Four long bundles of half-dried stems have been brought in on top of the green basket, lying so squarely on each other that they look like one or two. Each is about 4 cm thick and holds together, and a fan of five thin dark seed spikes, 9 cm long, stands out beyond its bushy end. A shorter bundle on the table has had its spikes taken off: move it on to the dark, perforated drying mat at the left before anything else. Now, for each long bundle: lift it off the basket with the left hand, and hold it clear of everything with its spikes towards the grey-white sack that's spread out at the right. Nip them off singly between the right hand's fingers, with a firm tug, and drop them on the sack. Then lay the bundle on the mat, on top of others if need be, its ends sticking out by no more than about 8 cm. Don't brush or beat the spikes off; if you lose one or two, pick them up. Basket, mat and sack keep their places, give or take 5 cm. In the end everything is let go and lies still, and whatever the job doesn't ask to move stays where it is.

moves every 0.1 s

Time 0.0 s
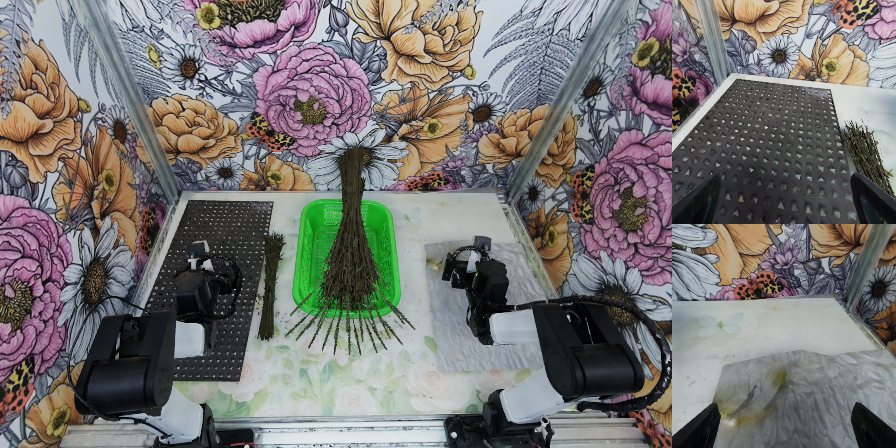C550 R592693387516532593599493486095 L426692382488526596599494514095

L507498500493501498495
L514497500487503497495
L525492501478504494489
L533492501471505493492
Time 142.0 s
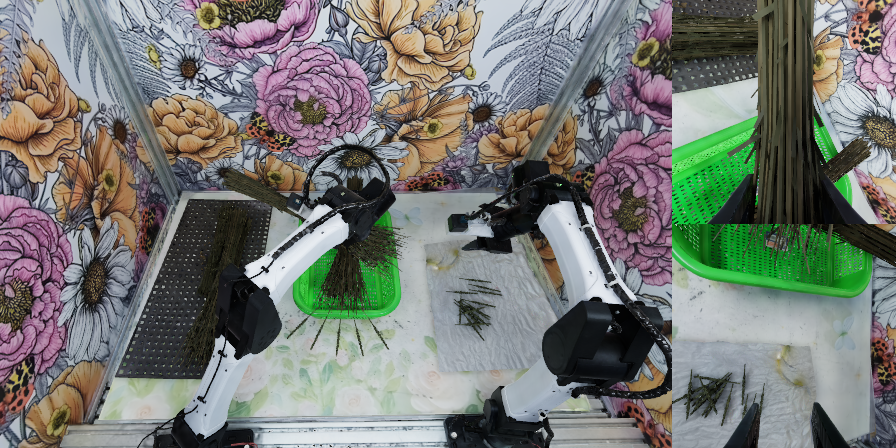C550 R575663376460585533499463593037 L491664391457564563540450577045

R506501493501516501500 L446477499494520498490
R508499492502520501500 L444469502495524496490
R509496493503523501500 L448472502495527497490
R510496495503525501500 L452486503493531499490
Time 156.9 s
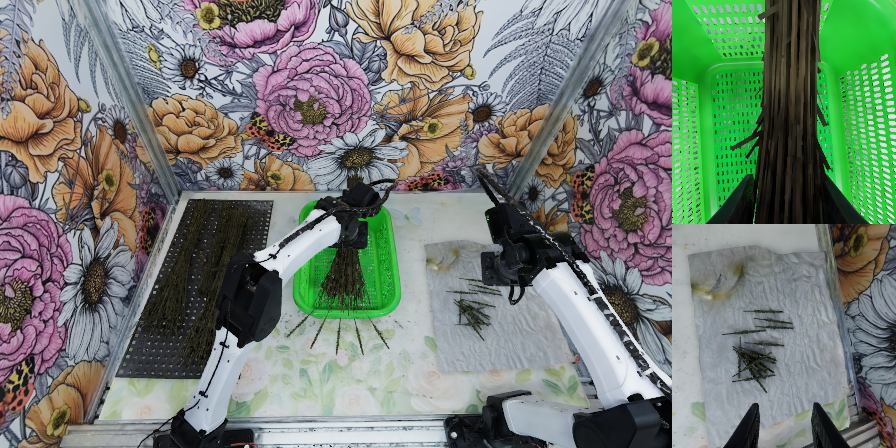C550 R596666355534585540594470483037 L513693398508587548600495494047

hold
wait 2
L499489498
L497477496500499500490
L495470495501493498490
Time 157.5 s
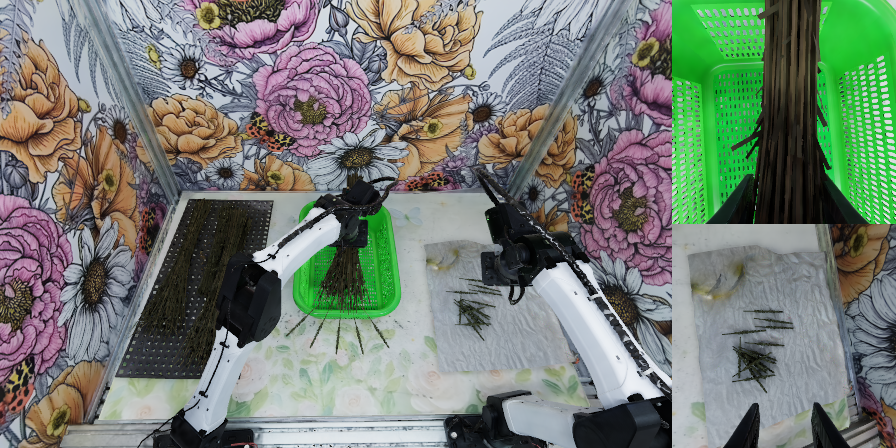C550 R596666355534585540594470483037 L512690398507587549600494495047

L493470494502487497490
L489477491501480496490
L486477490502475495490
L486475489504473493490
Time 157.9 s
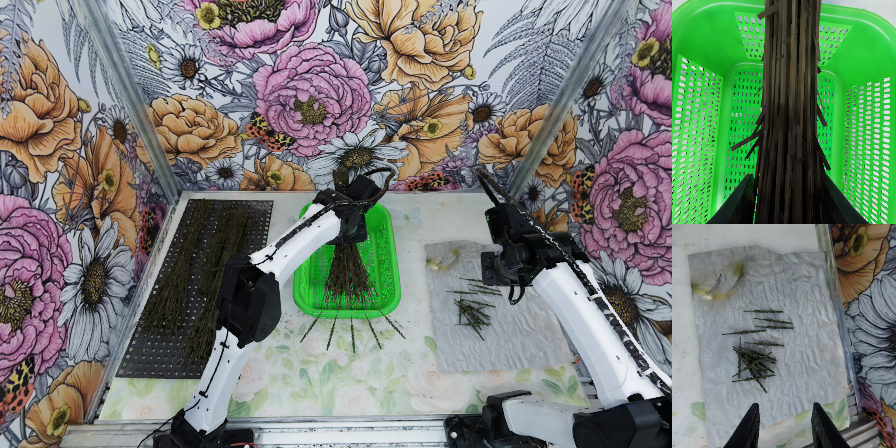C550 R596666355534585540594470483037 L509687397500587549599493512047

L485473489505471493490
R493490498499495499500 L482472489507470492490
R487480496498491499500 L479470488507470492490
R474470492497484499500 L479469488508470491490
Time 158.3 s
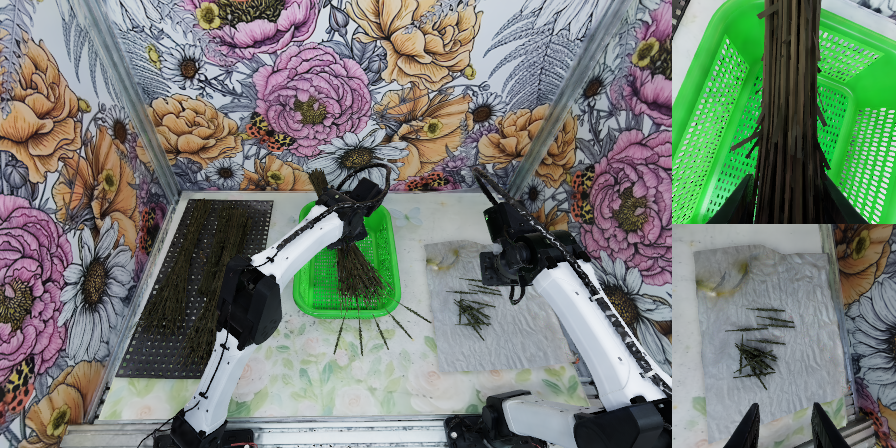C550 R593663355532585542595470488037 L505685395491585551592488537047

R465465489496479500500 L478471488508470491490
R455478484494476499500 L478477487507469492490
R451492480492476499500 L478480486507469492490
R447506477491476498500 L479482486506469492490
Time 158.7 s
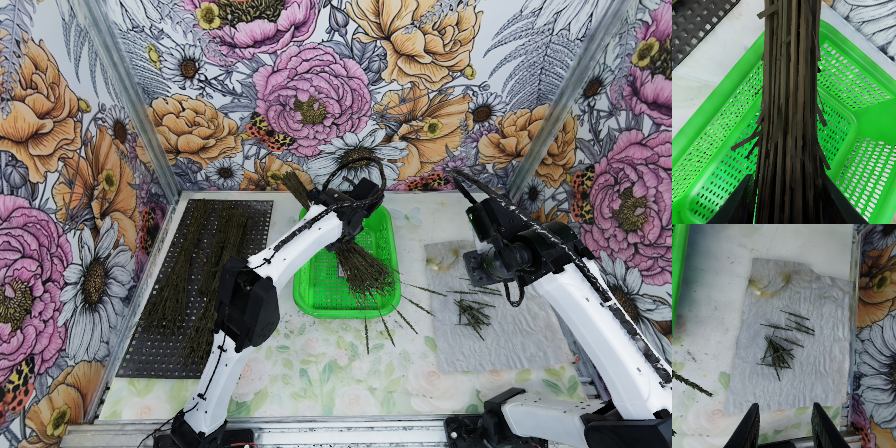C550 R578655351521586547594470514037 L500682394482584552577480561047

R446511477492478498500 L480481486507470492490
R444512479493479499500 L480480487506470493490
R444515480493480499500 L481480489507470493490
R447516481493481499500 L482482491506470494490
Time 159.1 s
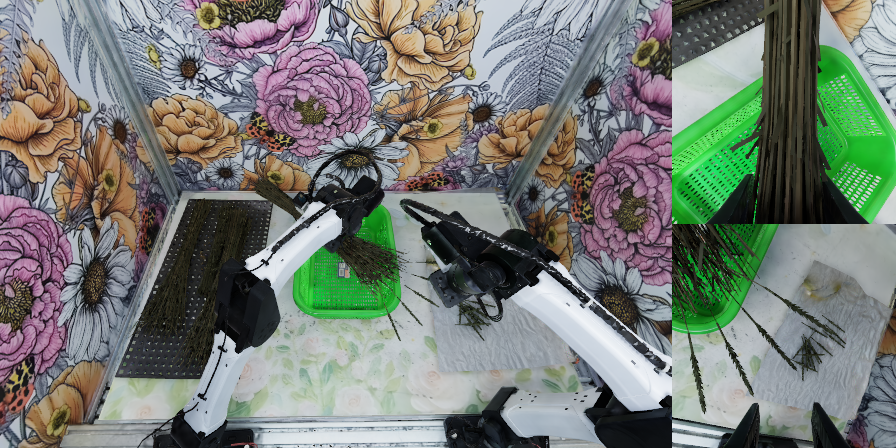C550 R561658345510588546587469539037 L497678392476583551558471576047

R448516481494482500500 L482495490503471496490
R458512485496486500500 L484504490500475498490
R466510490497490501500 L484507489498480500490
R480506496498496501500 L486503489498486501490
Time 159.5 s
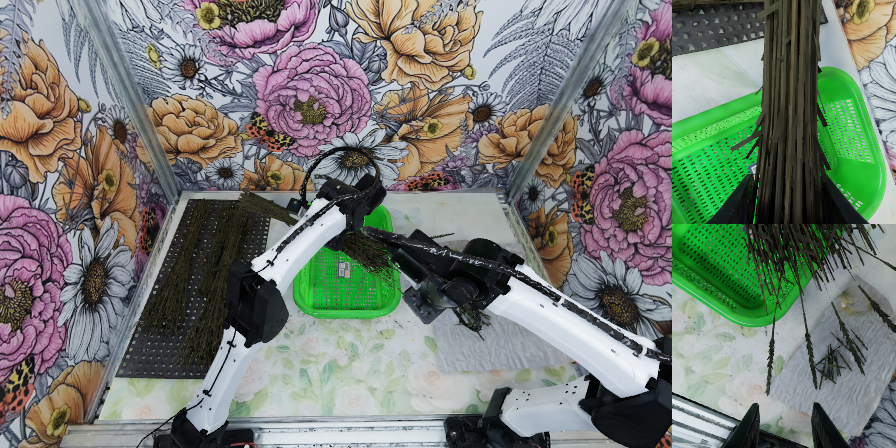C550 R546663339503591542576471557037 L494677391469583547535464586047

R489503500 L489500491499492502490
R494501501 L491499492499495503490
R494500501 L492499493499497503490
R495500501 L493499494499498503490
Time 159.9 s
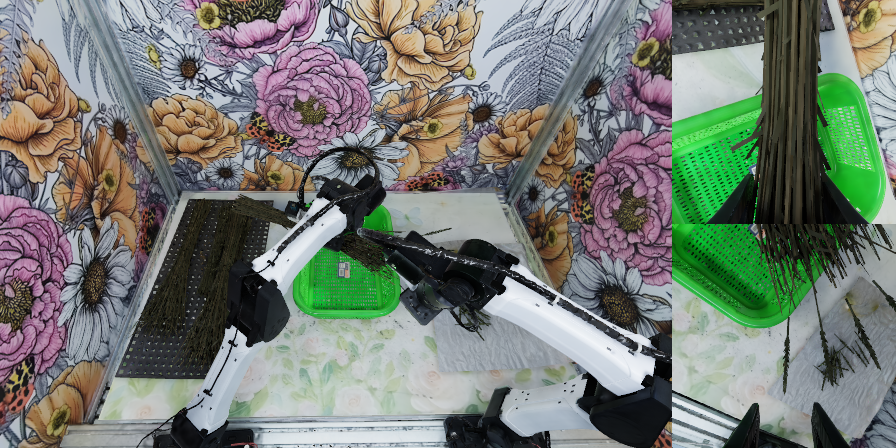C550 R545663339503591542576471558037 L493677391467583546531464588047

R495500501 L494499495499498503490
R495500501 L495499496
R496499501 L497499497
R497498501
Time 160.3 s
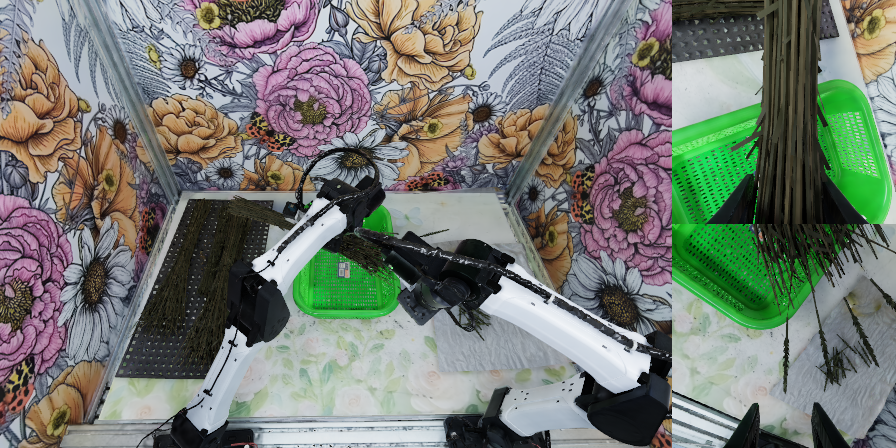C550 R544664339503591541577472558037 L491677389464582544530466589047

R498497501
R499498501
hold
hold
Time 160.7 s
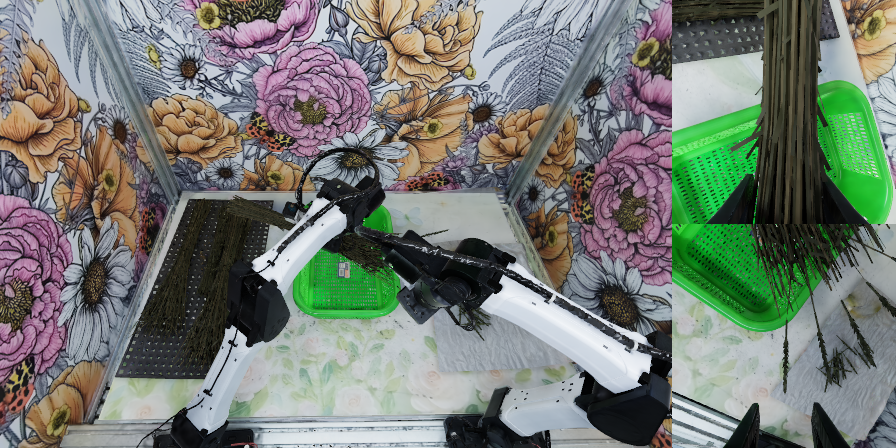C550 R544663340502591541577472557037 L491677389464582544530466589047

hold
hold
hold
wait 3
R501514505500500501500
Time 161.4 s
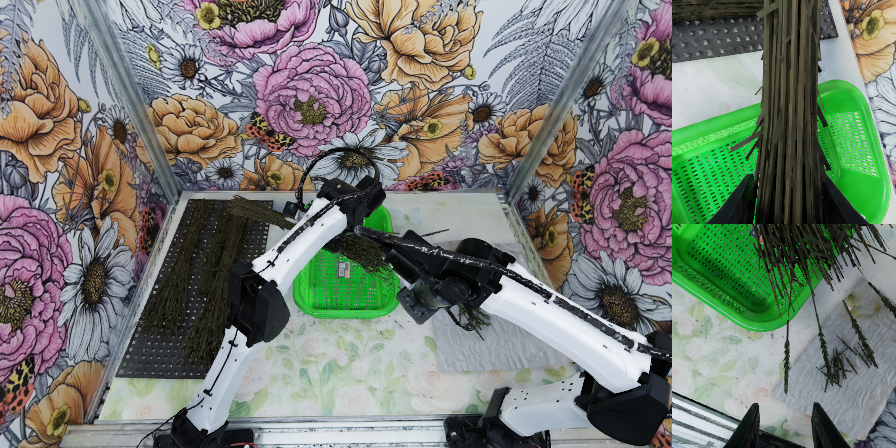C550 R544663340502591542577472557037 L491676389464582544530465589047

R502528510500500503500
R504538512499499503494
R504536514500499504494
R499526514502498506495
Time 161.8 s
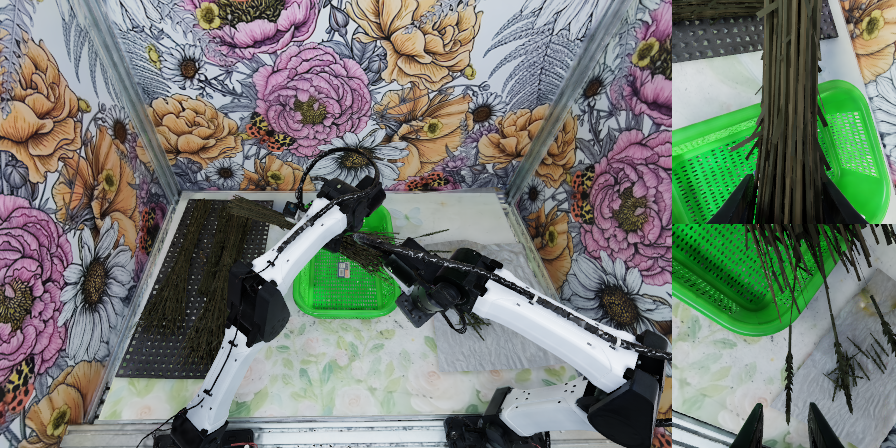C550 R545675343502592539578474557032 L491676389464582544530465589047

R498521512503498506500
R498515510502498505500
R499511507502499504500
R500506505502499503500
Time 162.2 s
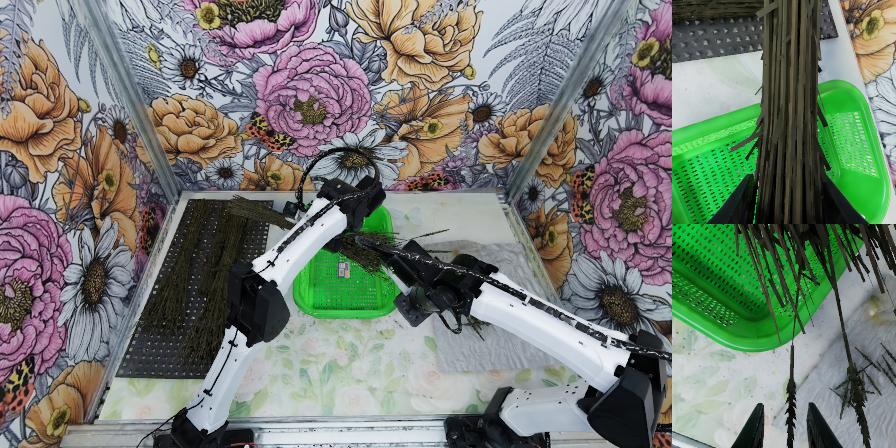C550 R545680345499592540578476557031 L491676389464582544530465589047

R501504502
R502502500
R503502500
R504502499
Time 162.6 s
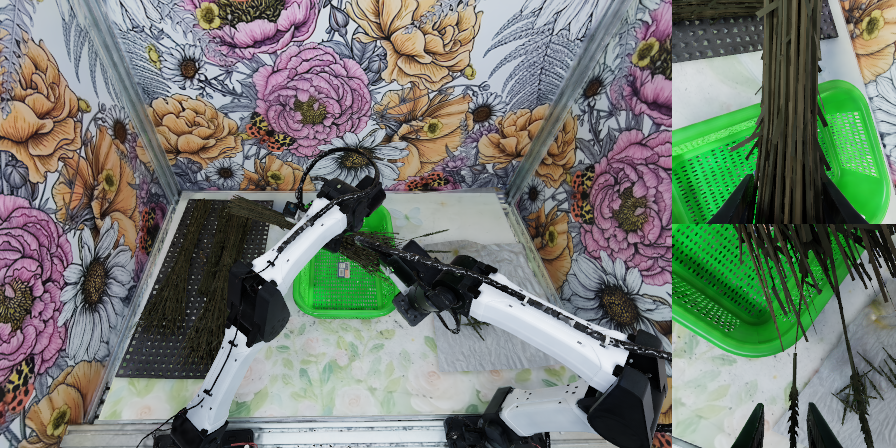C550 R544680346497591541578477558031 L491676389464582544530465589047

R505502499
R504501498
R503500499
hold
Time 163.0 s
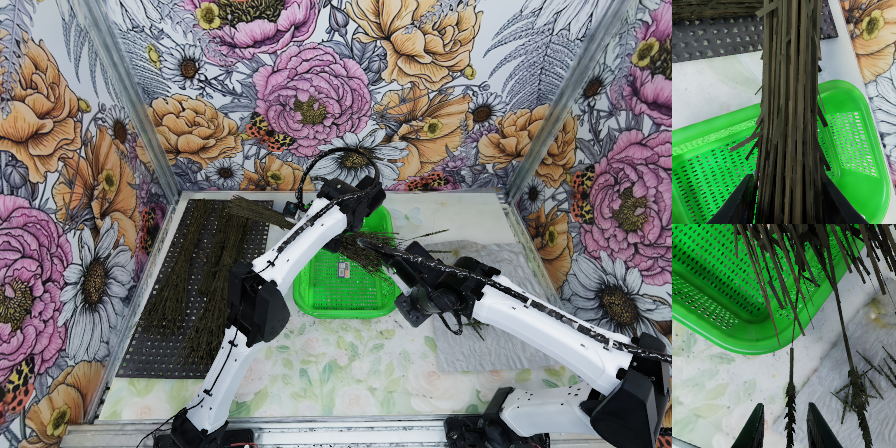C550 R545681346497591541578477558031 L491676389464582544530465589047

hold
hold
hold
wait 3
R500500500500500500469
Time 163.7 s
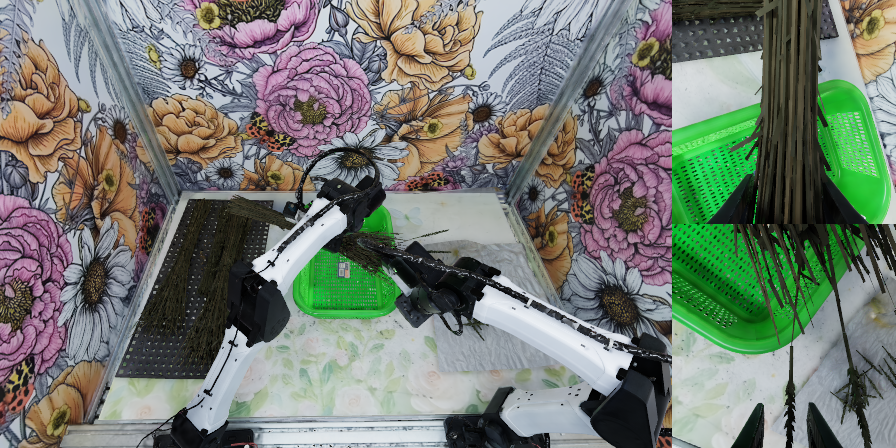C550 R545681346497591541578477558021 L491676389464582544531466589046

R500500500500500500469
R500500500500500500489
R499500500500500500493
R499500500500500500494
R499500500500500500494
R512500486
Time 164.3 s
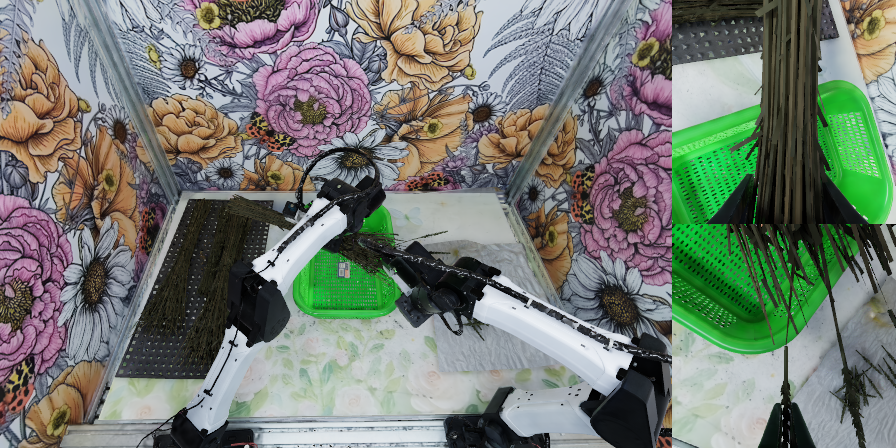C550 R545681346497591541578477558007 L491676389464582544531466589046

R524500472
R539500457
R549500447497500498494 L495499503
R559503459496501496494 L485497508502497503490
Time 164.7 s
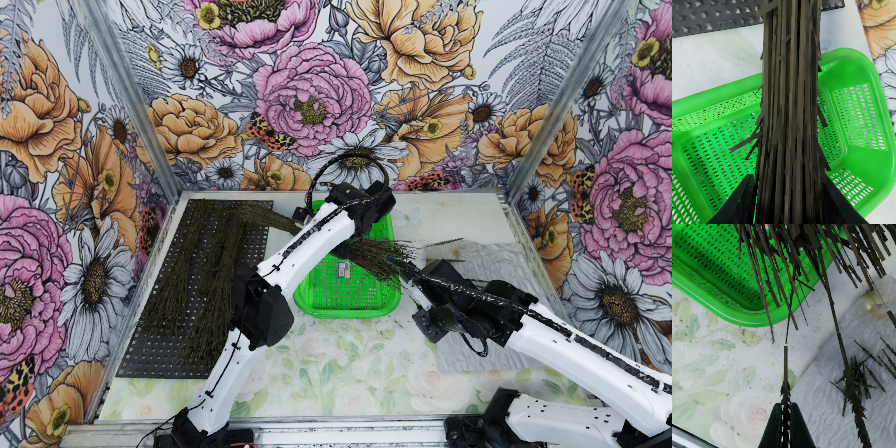C550 R553679337490588546579479558007 L499678385471586543534468588046

R570508472493502493494 L475495515504495505490
R572512498493502492494 L471495517504494506490
R560513519494497493494 L487498505502498504490
R548513531494491495494 L506501495499503502490
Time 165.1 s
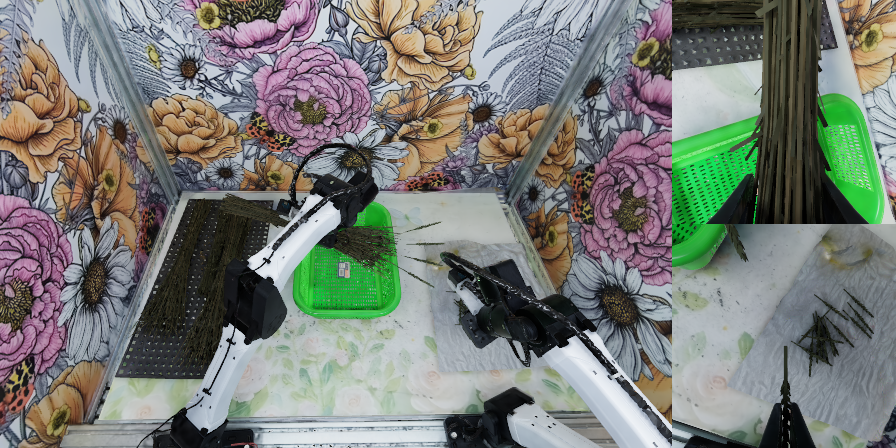C550 R578680337500590544585477547007 L488676392463582544527464589046

R540511538496487498494 L515503491498505500490
R528506537500485500494 L512500493498504499490
R520499535503486501494 L504500497
R508492526506487501532
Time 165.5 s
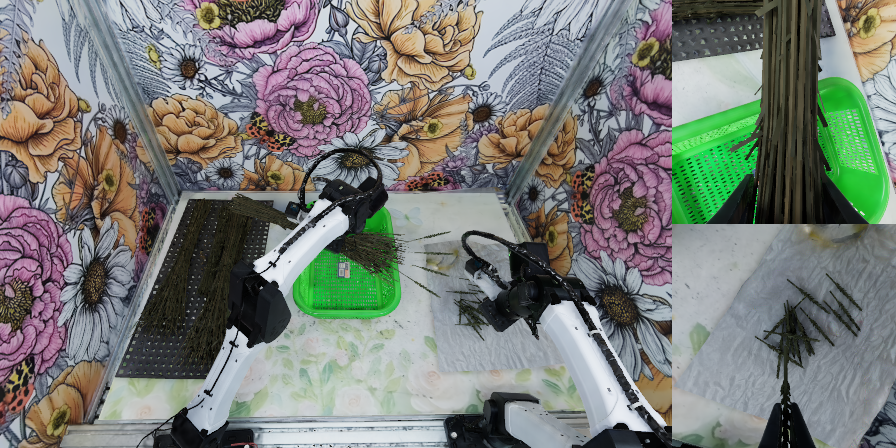C550 R590686346500593537582479553011 L492676389464581546532465588046

R502489520506490501532 L498501499
R490488510505490500523 L498502500
R481486504503490500500 L498502500
R464480496503486500500 L499501499
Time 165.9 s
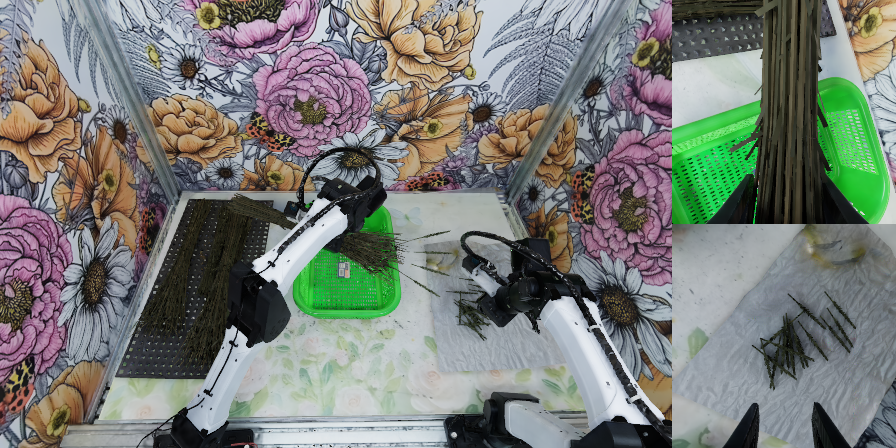C550 R587685348496592540576477560038 L492676389465582545531465588046

R451475490503483499500 L500501499
R447475486503484498500
R451478486501487498500
R460487498499495498500
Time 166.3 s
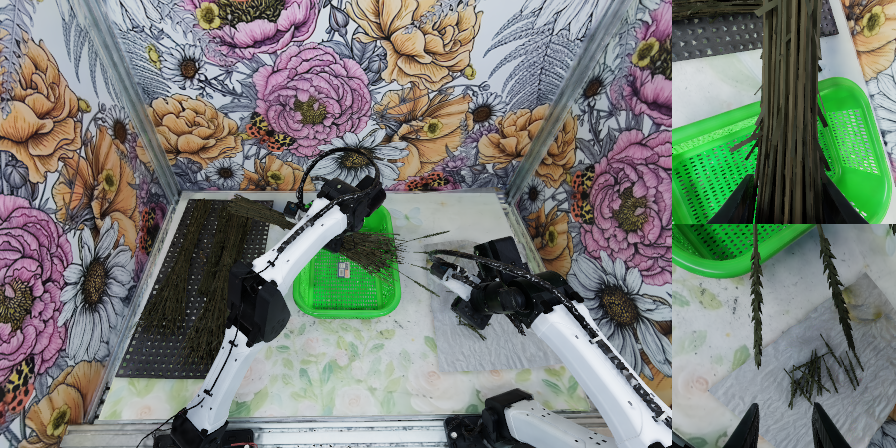C550 R568678345487590542559473576038 L492676389465583544531466589046

R466494510499500498500
R472500519499504498495
R475501523501505499495
R478497525503505500494
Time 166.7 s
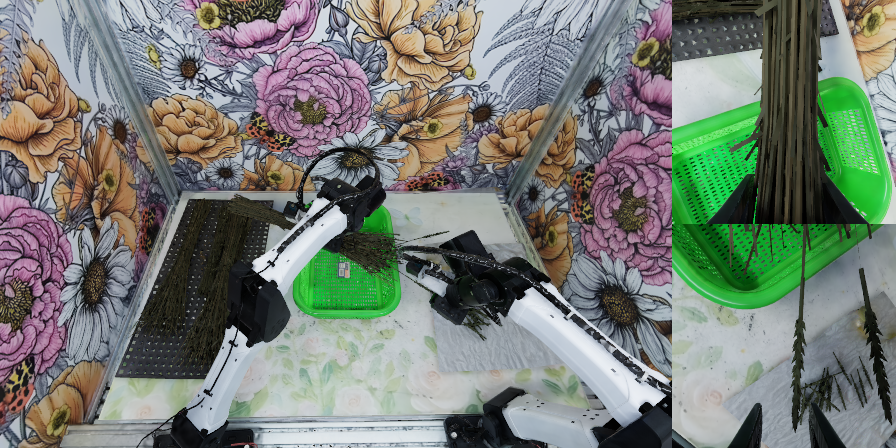C550 R559680348489592538557475578033 L492676389465583544531466589046

R480494525504504501500
R483494521504504501500
R486494518503503501500
R491493513503503501500
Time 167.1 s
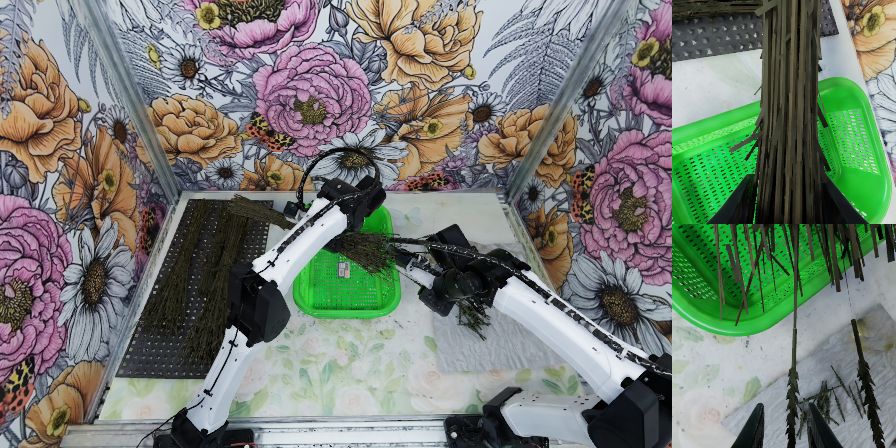C550 R554681352489592539558474577031 L492676389465583544531466589046

R494493510503502501500
R496493507503502501500
R496493506
R496493505
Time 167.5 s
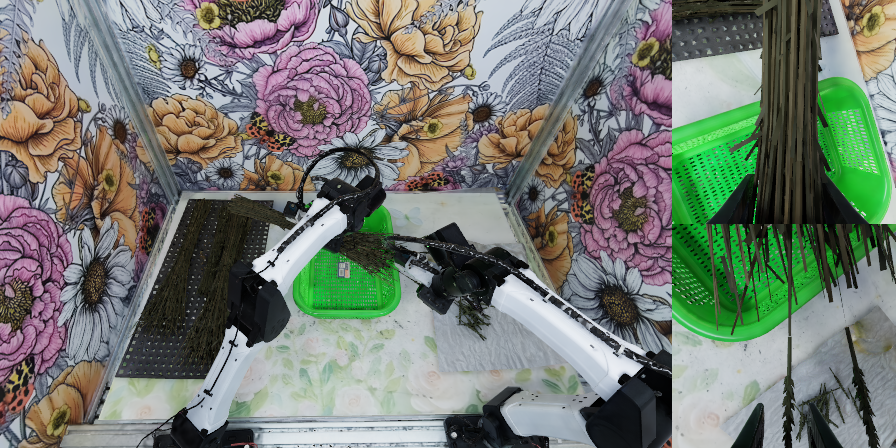C550 R554680353489591540559474576031 L492676389465583544531466589046

R497493505
R497494505
R498497504
R499500502
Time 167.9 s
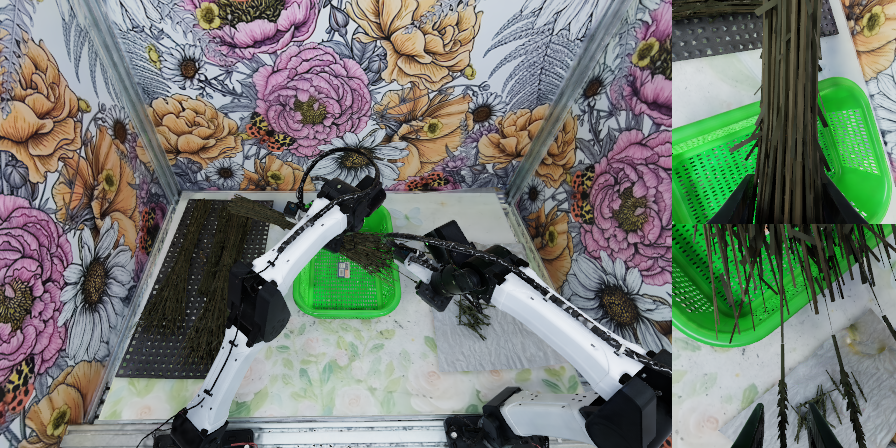C550 R553679354489590541560473575031 L492676389465583544531466589046

hold
hold
hold
R500500500500500500469
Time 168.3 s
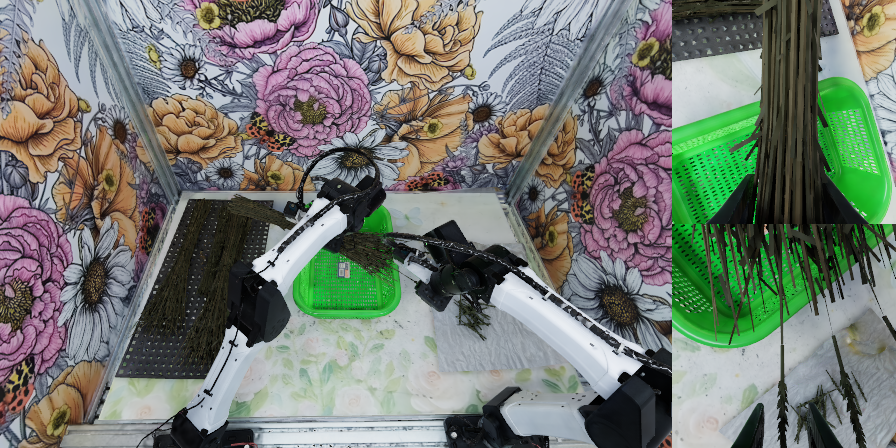C550 R553679355489590541560473575021 L492676389465583544531466589046

R500500500500500500469
R500500500500500500488
R500500500500500500493
R500500500500500500493
R500500500500500500493
R514499488
R527497477
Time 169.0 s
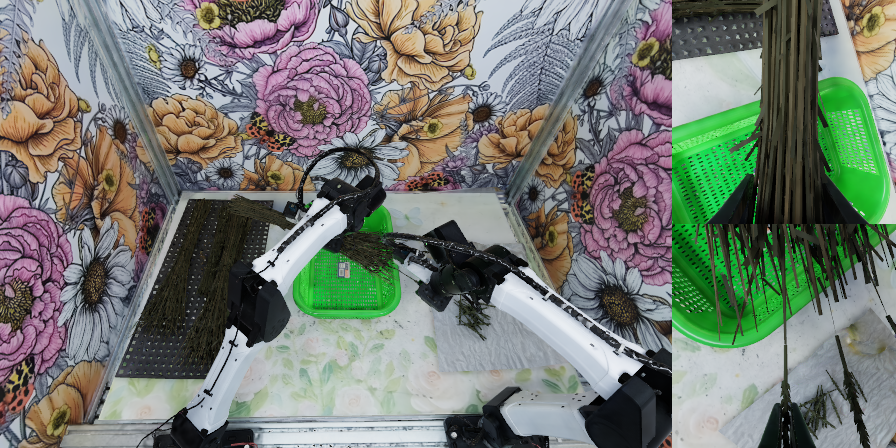C550 R554678354489590542560473575007 L493676389466583544531465589046

R542496463
R552497453 L495500502
R562504459496500497493 L485499505501497505490
R569513466494500495493 L472498509502495509490
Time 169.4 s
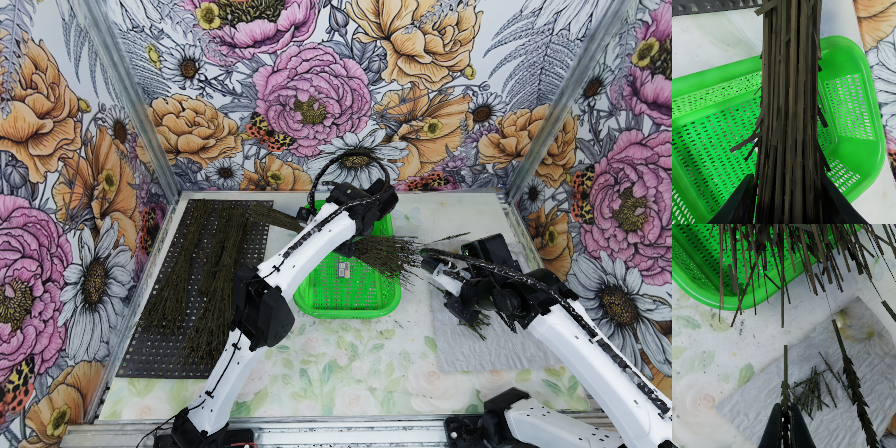C550 R568674347486587548563470572007 L500677387474585545532464588046

R570523485492501493493 L462497512502494512490
R550531502492493496493 L478499506501496507490
R531529511493489499493 L496501499500500503490
R520526515495488501493 L506502496
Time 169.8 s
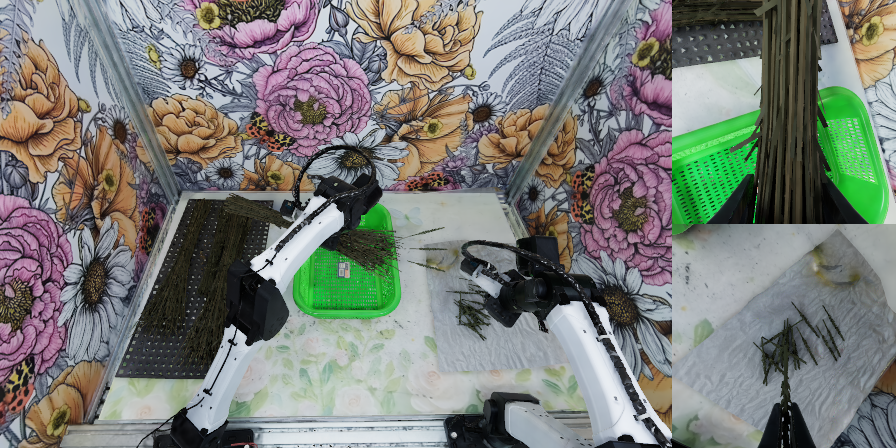C550 R589681348495591542566472569007 L490676390463582544530466589046

R508516510499489502531 L508502496
R501508505502490502531 L506499498
R490501502501489503524 L503499500
R482498501499488503500
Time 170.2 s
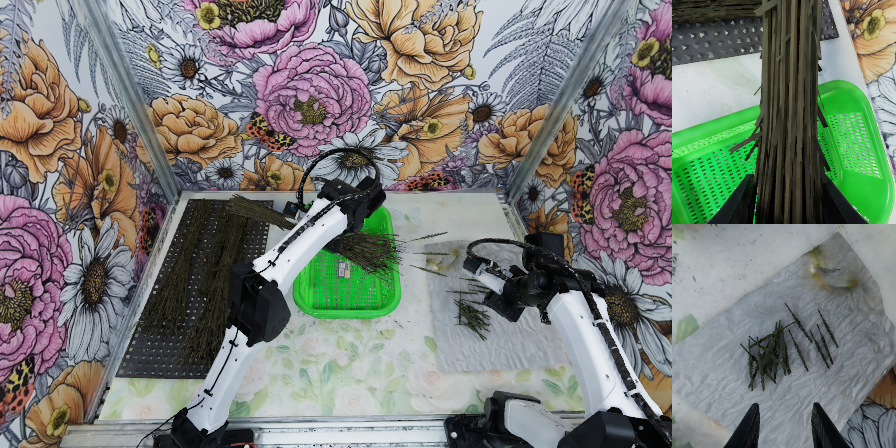C550 R590682351492590543561470574038 L491677389463582544531466589046

R468488504498483503500 L501499501
R457477508499478502500 L501498500
R452476510498478502500 L502498500
R453483507497480502500 L502498499
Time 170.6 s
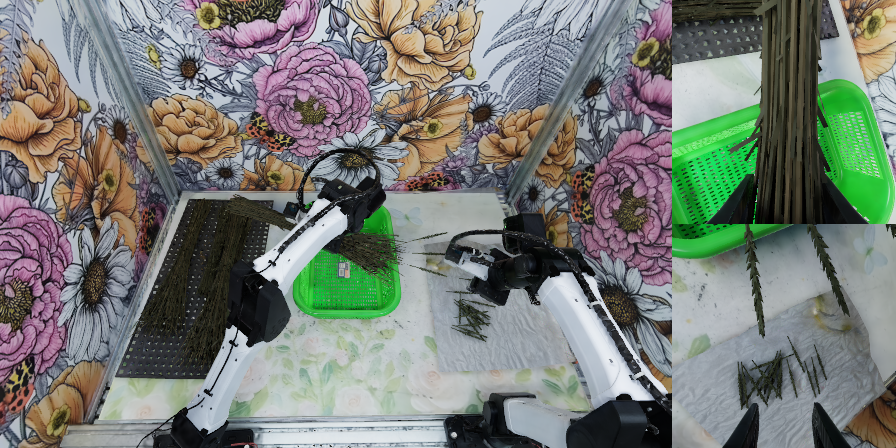C550 R578674357484589543544468584038 L491677389463582544531466589046

R457497505495487502500 L501497500
R461505505495492502500 L501497500
R468509506495498502494 L501497500
R473508510497501501494 L501497500
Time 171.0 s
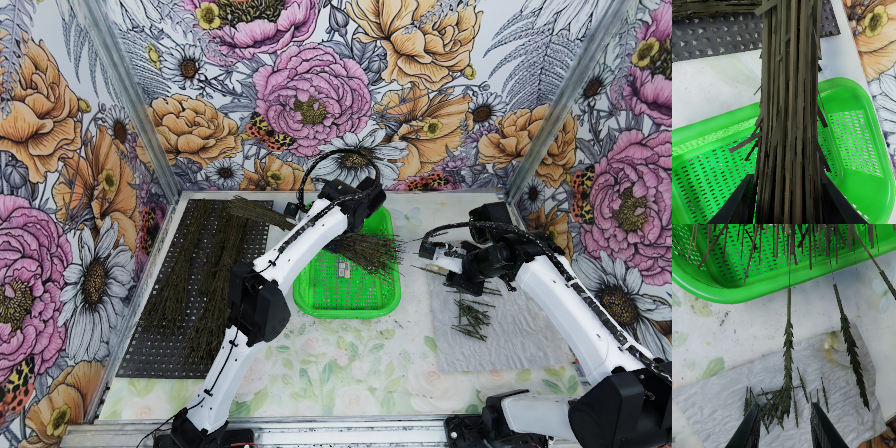C550 R564675360478591537534472590034 L492677389464582544531466589046

R479505511499503501495 L500496500
R482503511 L500496500
R487502509 L500496500
R489501508 L500496500
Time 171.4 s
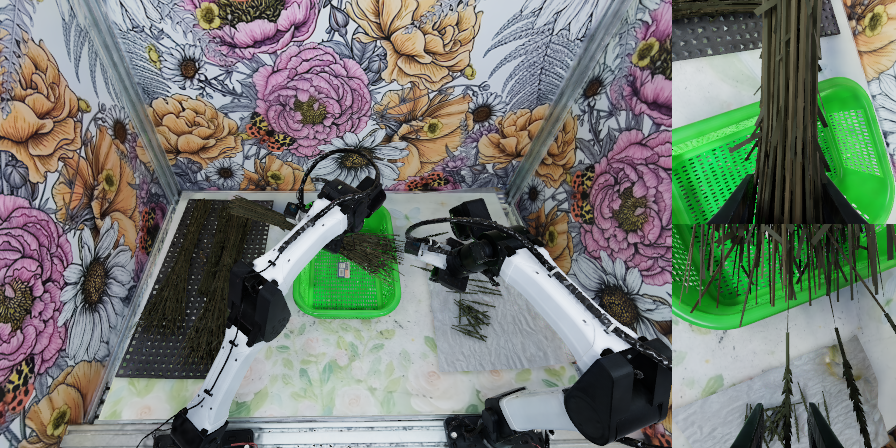C550 R558677363479591537536472589031 L492677389464583544531466589046

R494501504 L500497500
R497500502 L500497500
L499497500
hold
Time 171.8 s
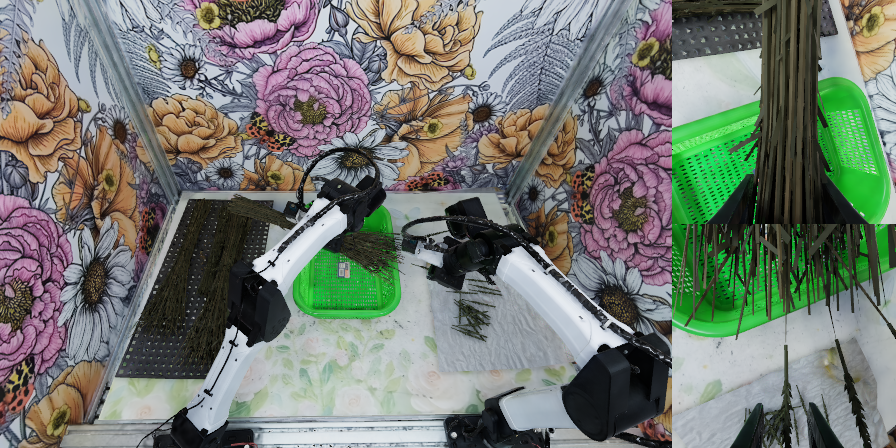C550 R558677364479590537537472589031 L492677390465582544531465589046

hold
hold
R499500499499499500468
R499500499499499500468
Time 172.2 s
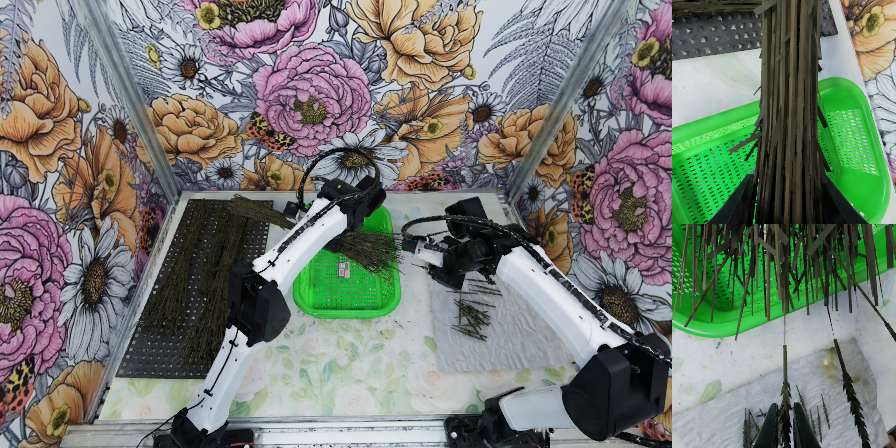C550 R558677364479590537537472589009 L492677390465582544531465589046

R499501499499499500488
R499501498500499500493
R499501499500499500493
R499501499500499500493
R516497487
R533494476
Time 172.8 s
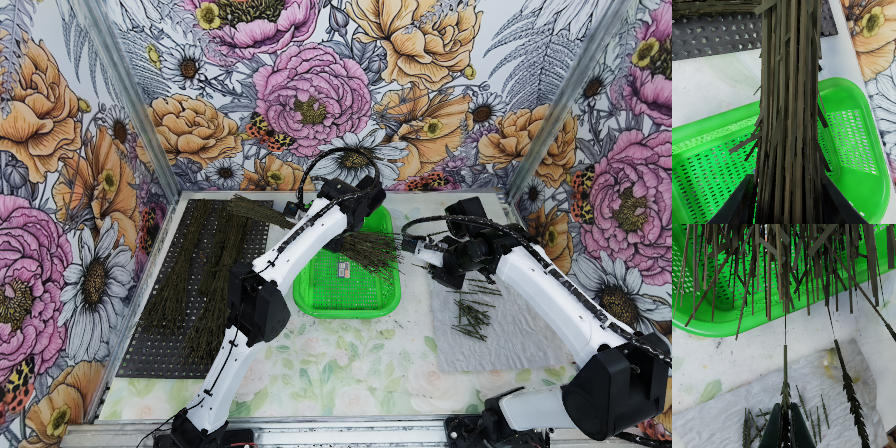C550 R558676364478590538536472589007 L492676389466583544531465589046

R549492463
R562492453 L496502501
R569511455495501496493 L484504504499497506490
R573529459493502494493 L469504508499495511490
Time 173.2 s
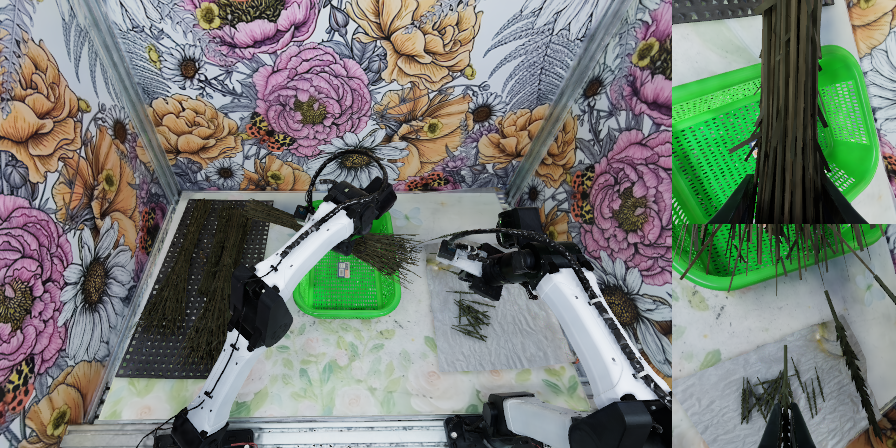C550 R576672356477587543540468586007 L498675387472585546531463588046

R556541469492499495493 L467504509499495511490
R531542479494493498493 L490505504500499506490
R511528488497491501531 L509507499
R504517494499493501531 L516506497500503499490
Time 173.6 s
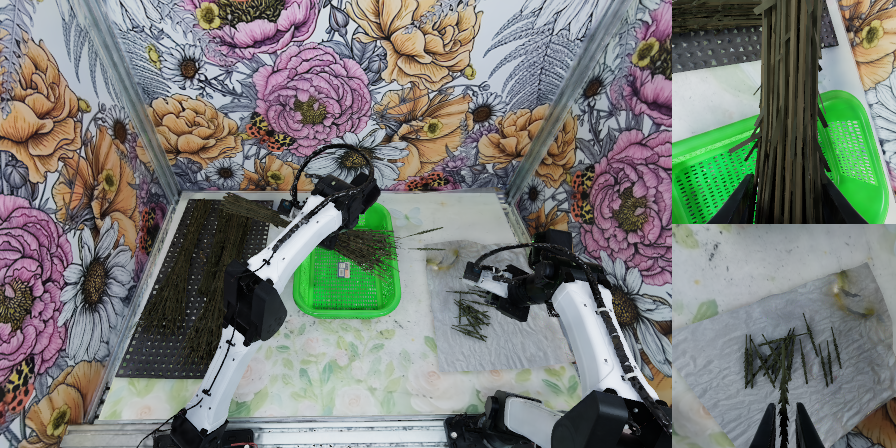C550 R589682350481591538539472588025 L489675389463582544530466589046

R496504505500492502523 L513506499
R490497512500491502500 L506506502
R482484527499485501500 L503506504
R475470540501480501500 L502505503
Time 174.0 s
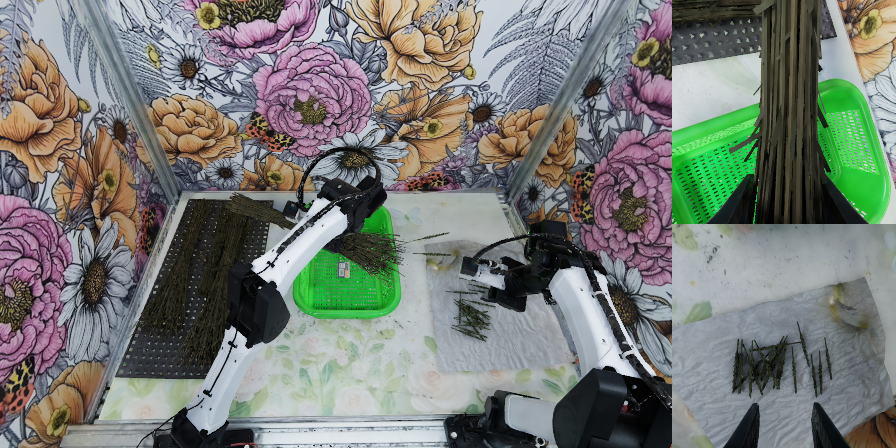C550 R588681354479591536532472590037 L492675389464582545532466588046

R471466544501479501500 L501504502
R471471538499479501500 L501501502
R466485523496484501500
R460496513495488501500
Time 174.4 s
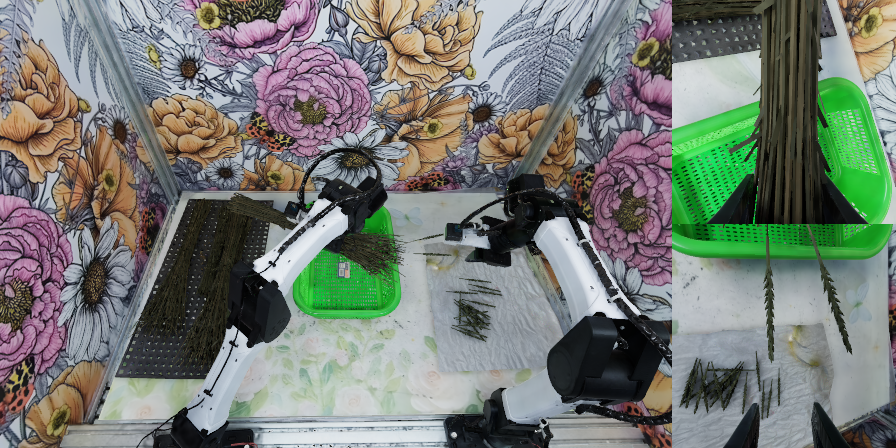C550 R577669373472589535510466594037 L492676389464582545532466588046

R459508501494493502496
R463511498495498501500
R473511500496502501495
R478512503497504500500
